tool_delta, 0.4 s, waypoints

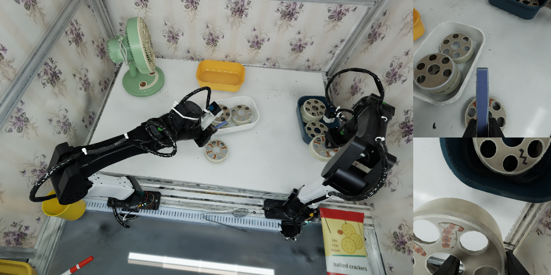R 486 764 397, 1 100 6, 97 -3 24, 41. L 25 694 423, 65 62 43, 55 0 -83, 10. Camera 894, 0 87 49, 100 0 0

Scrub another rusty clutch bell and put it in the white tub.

R572382485505501464459 L500500500500500500490
